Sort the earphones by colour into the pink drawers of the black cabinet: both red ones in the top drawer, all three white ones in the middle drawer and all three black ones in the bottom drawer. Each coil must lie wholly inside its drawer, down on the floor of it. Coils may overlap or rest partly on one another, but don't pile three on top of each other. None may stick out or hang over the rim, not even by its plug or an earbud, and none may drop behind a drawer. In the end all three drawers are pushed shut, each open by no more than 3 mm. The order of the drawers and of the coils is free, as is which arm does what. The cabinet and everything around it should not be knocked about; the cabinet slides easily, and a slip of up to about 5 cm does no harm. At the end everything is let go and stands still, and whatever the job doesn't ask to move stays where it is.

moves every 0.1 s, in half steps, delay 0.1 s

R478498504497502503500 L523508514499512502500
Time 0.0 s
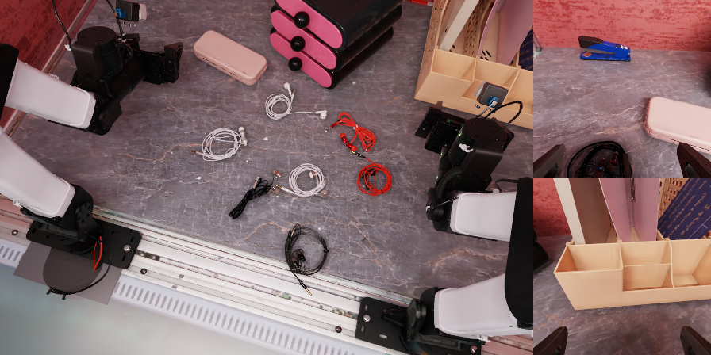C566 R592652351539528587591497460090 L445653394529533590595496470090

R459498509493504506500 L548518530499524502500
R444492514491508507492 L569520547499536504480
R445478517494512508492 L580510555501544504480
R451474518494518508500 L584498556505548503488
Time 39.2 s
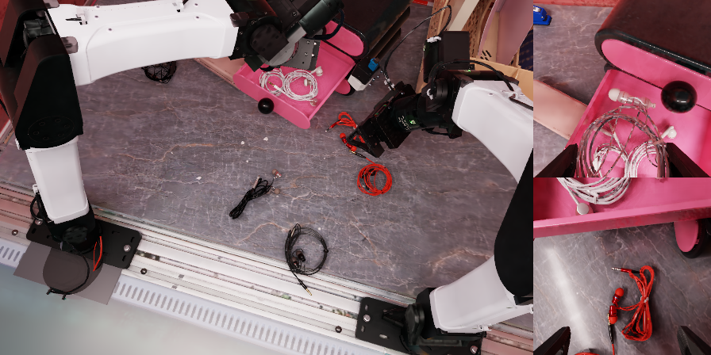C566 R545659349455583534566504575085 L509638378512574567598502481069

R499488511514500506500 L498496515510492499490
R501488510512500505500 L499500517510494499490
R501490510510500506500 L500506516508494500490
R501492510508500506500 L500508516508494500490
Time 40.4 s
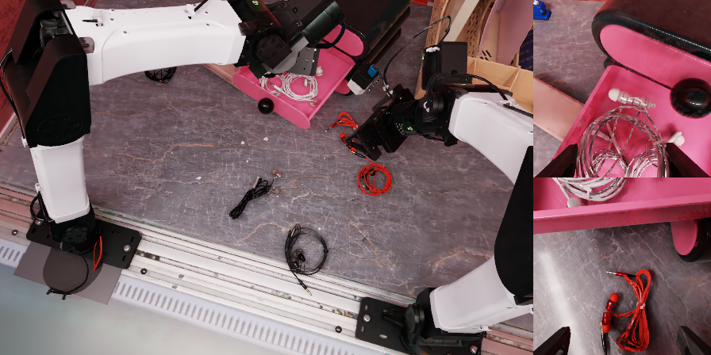C566 R545661350454580538566501575085 L509642379511573568598502483069

R501492502 L500490508506496498490
R499494502 L502490506
R499494502 L501494504
R501496502 L501496502
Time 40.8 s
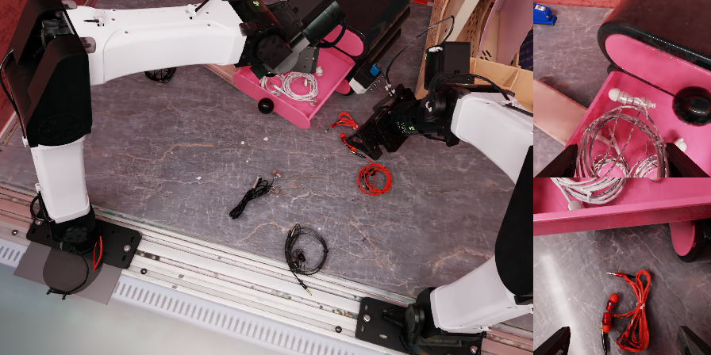C566 R545661350453579538566502575085 L508641380509571570599502484069

R501496502 L502496501
R501496502 L504496499
R501496502 L502496499
R501496502
R501496502
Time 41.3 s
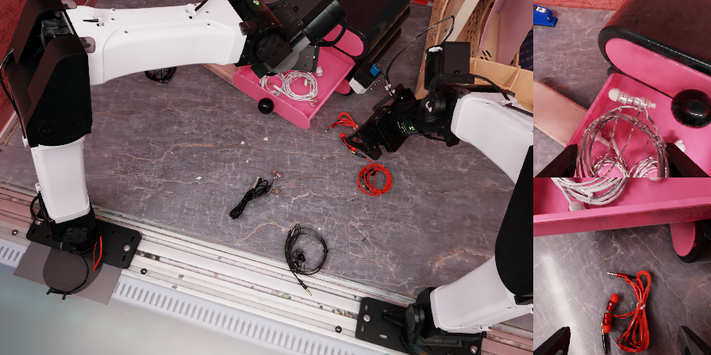C566 R545661350453579538566502575085 L509640380510571570599502484069

R501496502
R501496502
R501496502
R501496502
R501496502
R501496502
R501496502
hold
R501496502
hold
R498502515505504505460 L496500495500514500490
R493506529511506511460 L491502490500526500490
R490510540515508517465 L487504485500542500490
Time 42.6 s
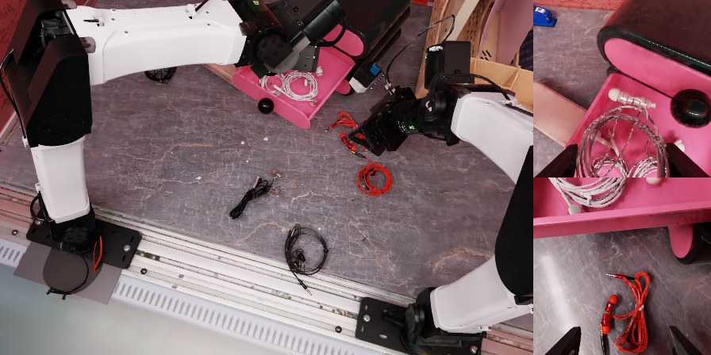C566 R545660352453578541566500575046 L508642379511571569598503481069

R487520541514510521486 L486490485501552496490
R489538526505508517493 L498478492504558491490
R490548515499506513500 L509476495504562491490
R491556507496504509500 L519484495504564491490
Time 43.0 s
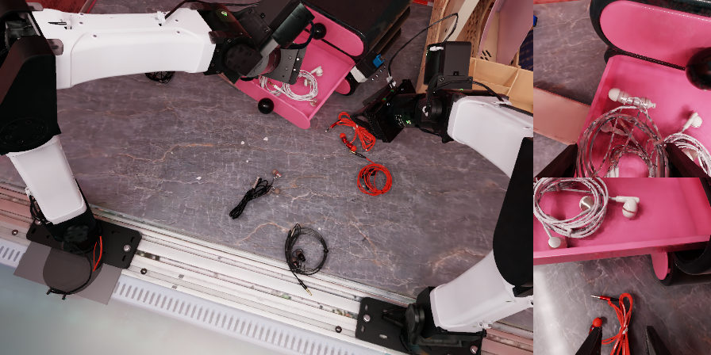C566 R543660358449571549568498573033 L504644378525573563592503460069

R494566502496504507500 L521492494504566493490
R495570495493502506500 L521496492504566493490
R494566493493502506500 L521494492504566491490
R494554493495502505500 L525494493506558490490
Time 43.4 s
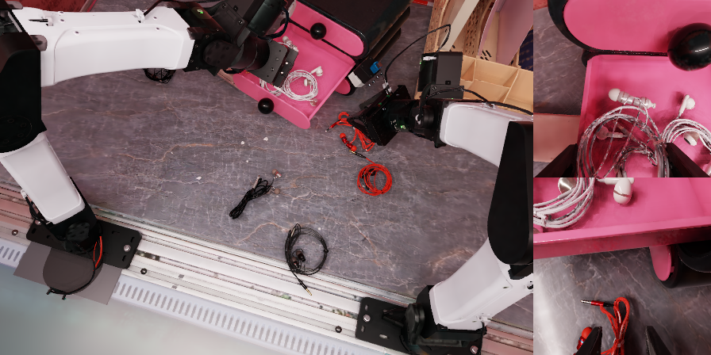C566 R543667359449570550569498573033 L504647378540575553578502438069

R493548491495502505500 L527496493506552490490
R495548489493502504500 L532500502506538490490
R494550487493502504500 L534506511504526491490
R493552483491502505500 L539514527502518493490
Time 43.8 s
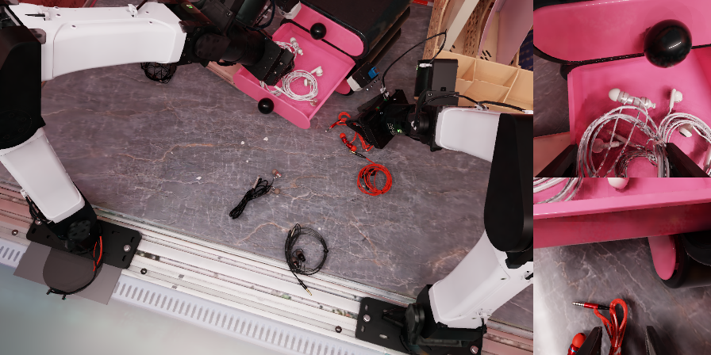C566 R543670360449569551569497572033 L506647379551573546566501425069

R495552481491502505500 L544516538503512495490
R495546483491502505500 L543508542504510493490
R495538483491500505500 L534506540502506493490
R495534483490500503473 L522506525503506495490
